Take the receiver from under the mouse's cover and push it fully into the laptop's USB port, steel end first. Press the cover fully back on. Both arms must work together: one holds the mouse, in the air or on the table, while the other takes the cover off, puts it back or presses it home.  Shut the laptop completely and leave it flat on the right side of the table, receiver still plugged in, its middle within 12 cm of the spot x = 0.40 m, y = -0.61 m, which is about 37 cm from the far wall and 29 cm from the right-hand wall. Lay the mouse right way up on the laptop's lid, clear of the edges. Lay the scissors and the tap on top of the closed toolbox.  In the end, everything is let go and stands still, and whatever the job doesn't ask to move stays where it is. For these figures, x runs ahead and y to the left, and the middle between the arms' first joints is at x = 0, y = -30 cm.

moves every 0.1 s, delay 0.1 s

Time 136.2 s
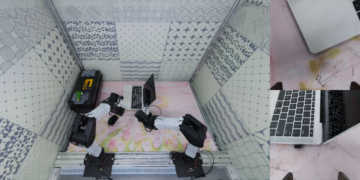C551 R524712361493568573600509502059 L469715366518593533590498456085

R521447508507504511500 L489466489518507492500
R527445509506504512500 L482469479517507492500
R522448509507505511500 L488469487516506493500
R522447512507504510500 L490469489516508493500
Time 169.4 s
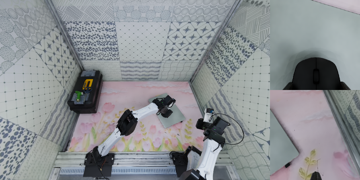C551 R623688339518564575597501476000 L574713364549585521557487419056

L524499516517502496490
L521502513514502496490
L519504511513501496490
L517502511511500496490
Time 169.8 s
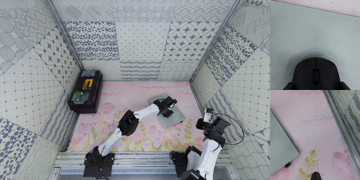C551 R623688339518564575597501476000 L577715366550583526554494416056

L515504510510499496490
L513509507508499497490
L512510507508499498490
L511514506507499498490
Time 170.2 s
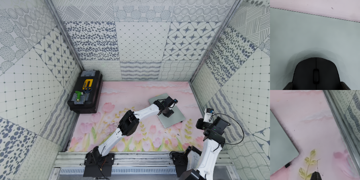C551 R623688339518564575597501476000 L578715367552581528553495415056

L510516505507499499490
L509516505507499499490
L509512505507498498490
L509509505507498498490
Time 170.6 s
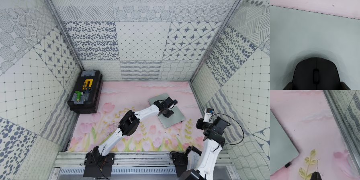C551 R623688338518564575597501476000 L579718368551581528553496415056

L510506505507498498490
L509505505507498498490
L509505505506498498490
L510505505506499498490
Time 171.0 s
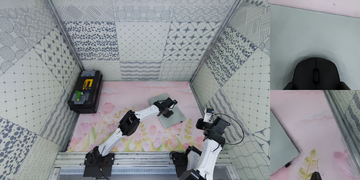C551 R623688338518564574597501476000 L579718368552581529553497415056

L509505504505499498490
L506504503504499499490
L503504502
L500503502
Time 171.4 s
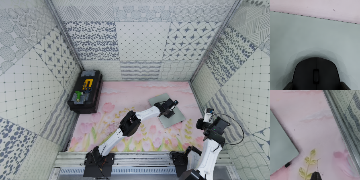C551 R623688338518565574597501476000 L581719369553578533554500416056

L499503501
L498504500
L498503500
L498503500
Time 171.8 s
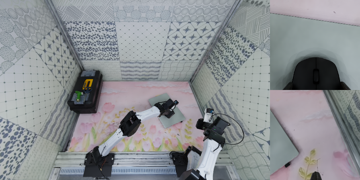C551 R623688338518565574597501476000 L582719369553578534554500416056

L498503500
L498503500
L498503499
L498503499
L498503499
L498502499499500501530
L498501500500500501530
L498500500500500500525
L500495501
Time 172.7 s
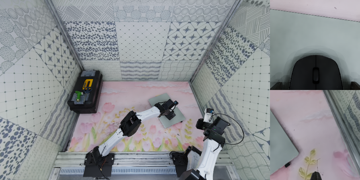C551 R623688338518565574597501476000 L581720369552579533554500416085

L501492501
L500492500
L499487500
L497482499
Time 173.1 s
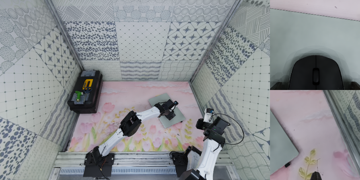C551 R623688338518565574597501476000 L581721369552578534554501416085

L495476497
L494469496
L489458493
L485448491
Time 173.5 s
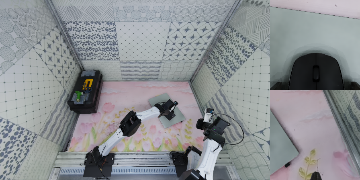C551 R623688338518565574597501476000 L580721368551580533554501416085

L477439486501500497500
L474432483503500495500
L472433481504500493500
L474439482504500492500
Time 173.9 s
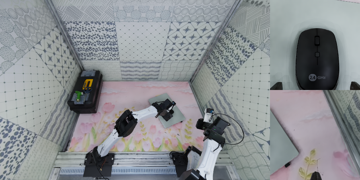C551 R623688338518565574597501476000 L570714362547583530554500416085

L480447485505500492500
L492456492505500492500
L495460493505500492500
L496462493504500492500
